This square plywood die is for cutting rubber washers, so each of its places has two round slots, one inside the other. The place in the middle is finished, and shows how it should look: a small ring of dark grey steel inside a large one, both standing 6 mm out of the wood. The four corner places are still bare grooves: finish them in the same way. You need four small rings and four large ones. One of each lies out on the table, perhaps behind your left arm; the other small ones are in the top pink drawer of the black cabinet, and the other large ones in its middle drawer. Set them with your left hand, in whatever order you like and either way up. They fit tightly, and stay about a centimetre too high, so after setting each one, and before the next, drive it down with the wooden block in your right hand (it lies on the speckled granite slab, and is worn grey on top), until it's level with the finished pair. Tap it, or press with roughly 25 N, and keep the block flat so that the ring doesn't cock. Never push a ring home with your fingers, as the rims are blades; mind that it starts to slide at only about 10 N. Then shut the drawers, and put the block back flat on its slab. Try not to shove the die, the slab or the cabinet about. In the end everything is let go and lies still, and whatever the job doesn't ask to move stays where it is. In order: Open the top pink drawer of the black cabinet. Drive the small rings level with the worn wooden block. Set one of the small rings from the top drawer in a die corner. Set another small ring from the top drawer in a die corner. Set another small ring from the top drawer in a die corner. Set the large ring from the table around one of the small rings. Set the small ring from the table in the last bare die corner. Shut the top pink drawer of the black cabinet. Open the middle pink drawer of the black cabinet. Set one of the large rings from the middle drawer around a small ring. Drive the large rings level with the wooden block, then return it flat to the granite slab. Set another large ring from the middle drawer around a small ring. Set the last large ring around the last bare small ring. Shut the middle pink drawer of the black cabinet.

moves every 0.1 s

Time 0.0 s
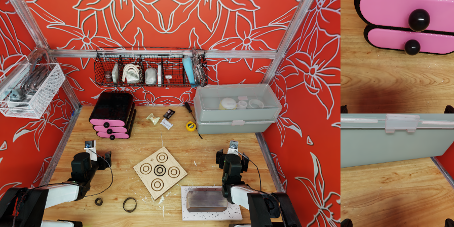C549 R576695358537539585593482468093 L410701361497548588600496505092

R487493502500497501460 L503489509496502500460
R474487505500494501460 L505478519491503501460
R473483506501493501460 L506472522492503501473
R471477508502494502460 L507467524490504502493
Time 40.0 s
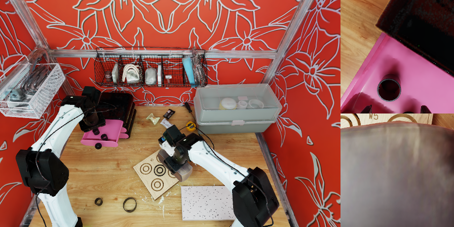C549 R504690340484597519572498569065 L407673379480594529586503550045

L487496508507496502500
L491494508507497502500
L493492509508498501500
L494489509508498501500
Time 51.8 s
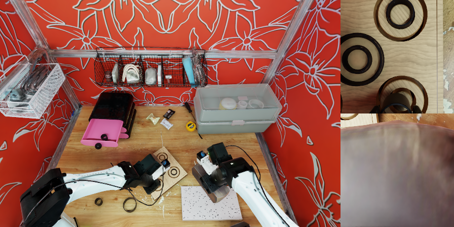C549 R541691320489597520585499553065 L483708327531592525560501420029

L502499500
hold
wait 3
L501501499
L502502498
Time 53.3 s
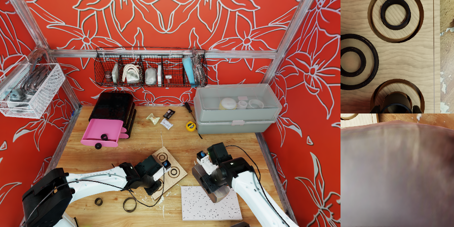C549 R541691320489597520585499553065 L484710326532592524560500420029

hold
hold
L499500499
hold
L500500499
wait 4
L500501500
L500503500500500501500
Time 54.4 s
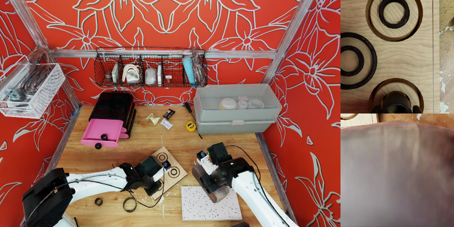C549 R541691320489597520585499553065 L484710326532592524560500420029

L499504500
L499505500
L499505500
L499505500
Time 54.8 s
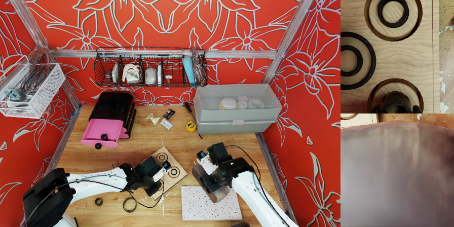C549 R541691320489597520585499553065 L484711326532592524560500420029

L499504501
L499504500
L499503500
L499503500
L498503500
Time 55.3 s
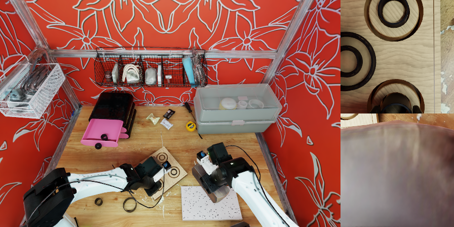C549 R541691320489597520585499553065 L484711326532592524560500420030

L499502500
L499502500
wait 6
L496505499499500502500
L492509499499499504500
L494508498499499503500
L495508497498500503500
L495508497498500503514
L495508497498500503512
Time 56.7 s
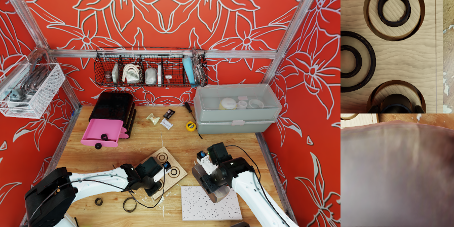C549 R541691320489597520585499553065 L484713326531592524560500420037

L495506497499500502508
L496502498
L496502498
L496502498
L498488500500500500500
L501475502501500499500
L497461503
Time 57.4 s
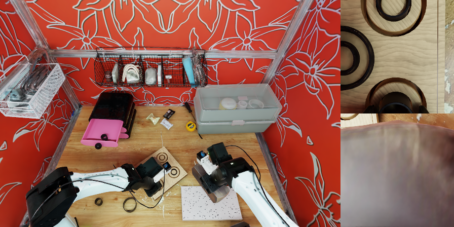C549 R541691320489597520585499553065 L483713325528593522560500420041

L496447505501499498500
L500449507503499496500
R491499501 L490452513502495496500
R482498501500498500490 L477460514500491498500
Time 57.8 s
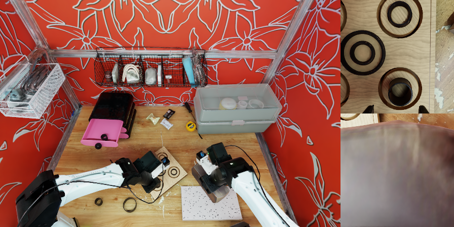C549 R540690320489597520584499554065 L480702327528593523563500422041

R475498502 L469461516499489499500
R469499504500498500490 L469456517499488498507
R465500506500500499490 L471454517499488498507
R461499508501500499490 L470455517499488498500
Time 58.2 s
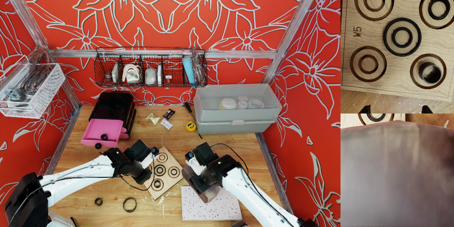C549 R529689319487598518580499560065 L470694333522595523572500431047

R472499509 L478464511500492497500
R472498511502502500490 L477465509500492498500
R470498510502502499490 L475463509499491498500
R465498510501501498490 L471457515500489497500
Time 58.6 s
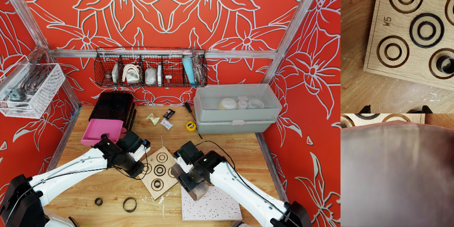C549 R518688321487598518578499562065 L461688336517596522579500439047

R472499506 L478462512501492497500
R472499506502501499490 L477464509500492497500
R471499506502501499490 L475463508500492498500
R465499508501500498490 L469459512500490498500
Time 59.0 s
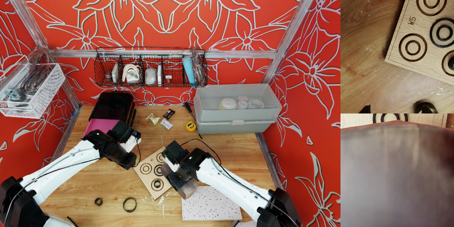C549 R506687322486598517576499565065 L452681341514597522586499449047

R473500507 L477466510501493498500
R472499507502500499490 L477469509499492499500
R472498506501500498490 L474471510498491500500
R465498507501499498490 L468468516497488500500
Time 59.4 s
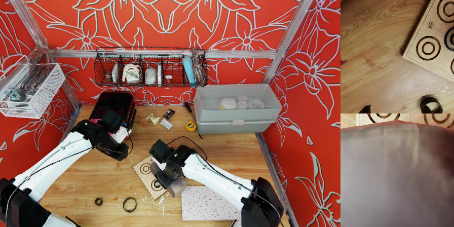C549 R495686323486598516573499568065 L444673346511597522591499459047

R466499505 L465470520498488500500
R473500504502499498490 L466474520499489500500
R480501504502500498490 L467477519499491500500
R490506505502501497490 L468480523500491500500
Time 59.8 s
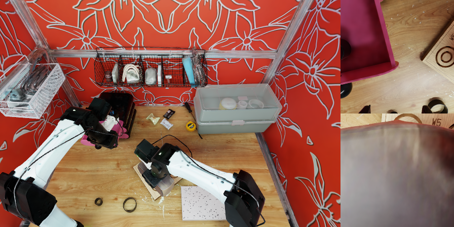C549 R483686324484597516570500571065 L432668354507598521596499473047

R497511505502502497490 L470483528501491500500
R501514505502503497490 L471486530502491500500
R503512505502503497490 L481488521502494500500
R503510505503502498490 L481493521502494500500
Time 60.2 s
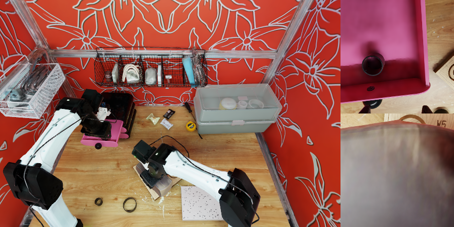C549 R482688324485598515571500571065 L424667363504598520598499483047

R504508504503502498490 L480497524502493500500
R505507504503502498490 L476500530502490500500
R506508503502502497490 L481511523500492501500
R506508503502502497490 L489516514499496501500
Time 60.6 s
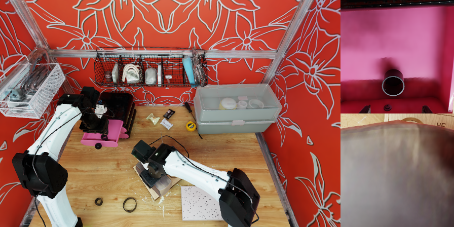C549 R482688324484597516571500570065 L418671370502598517599500490047

R506507502502502497490 L495516507499498500500
R505506501501501498490 L497515506499499500500
R503503501 L497509507
L497507507
